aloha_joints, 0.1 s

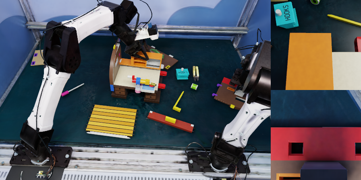R joints -27 88 49 -19 1 3, 319 -469 59, 43 -24 -87, -50 -87 0, 57. L joints -30 133 129 -64 39 60, 394 -53 155, -10 -68 -72, -99 14 0, 38. Camera -296 -34 686, 67 3 -74, 4 -100 0
[-0.522, 2.326, 2.249, -1.120, 0.684, 1.052, 0.39, -0.464, 1.537, 0.850, -0.333, 0.019, 0.048, 0.59]

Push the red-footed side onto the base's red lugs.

[-0.522, 2.326, 2.249, -1.120, 0.684, 1.052, 0.00, -0.473, 1.568, 0.818, -0.264, 0.018, 0.039, 0.60]
